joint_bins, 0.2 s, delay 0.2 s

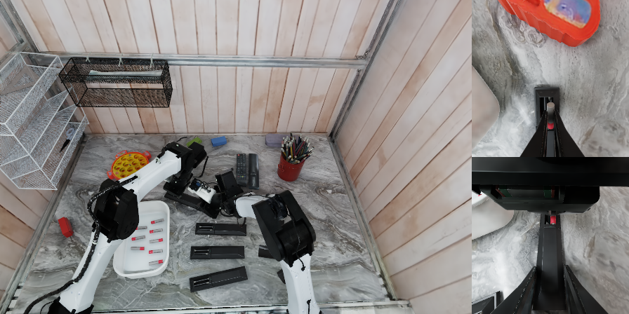R joints 30 123 70 6 -29 -29, 401 17 19, 27 72 -64, 94 -35 1, 40. L joints -30 146 132 -79 -18 -99, 442 113 32, 11 29 -95, 94 -35 0, 9. Camera -86 -97 879, 64 -1 -77, 2 -100 3

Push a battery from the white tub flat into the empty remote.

128 128 128 128 128 128 76 128 129 129 128 128 129 0
